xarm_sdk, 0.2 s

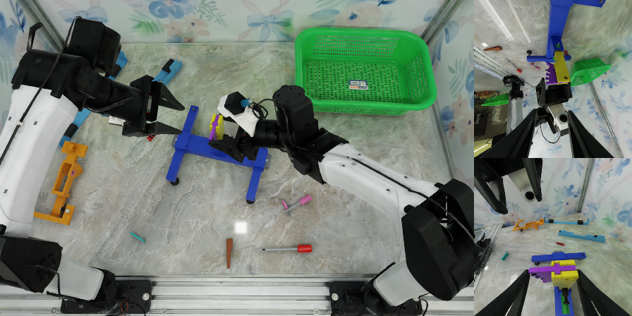R 335 45 206, 25 91 -34, 96 -28 -4, 68. L 317 126 288, 10 -69 -72, 97 -9 22, 46. Camera -2 0 844, 39 1 -92, 0 -100 -1
right.set_servo_cartesian([335.0, 45.1, 206.3, -173.5, -70.0, 67.8])
right.set_gripper_position(626)
left.set_servo_cartesian([317.0, 125.6, 287.6, 163.0, 41.5, 73.5])
left.set_gripper_position(423)

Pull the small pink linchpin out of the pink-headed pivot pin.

right.set_servo_cartesian([336.6, 47.9, 225.6, -181.1, -73.2, 75.6])
right.set_gripper_position(621)
left.set_servo_cartesian([317.0, 125.5, 287.8, 163.0, 41.6, 73.5])
left.set_gripper_position(419)
